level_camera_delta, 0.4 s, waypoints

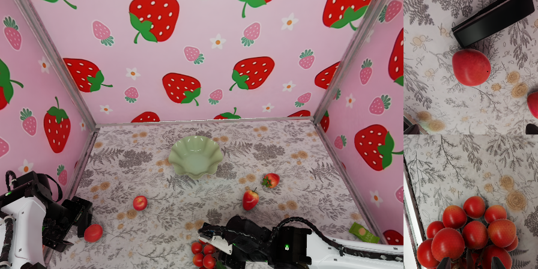R 35 684 167, -58 79 19, 32 0 95, 37. L -381 668 226, 5 99 11, 33 -12 94, 91. Camera 804, -1 75 67, 100 2 0

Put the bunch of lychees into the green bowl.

R498503502501501502472 L500500500500500500501
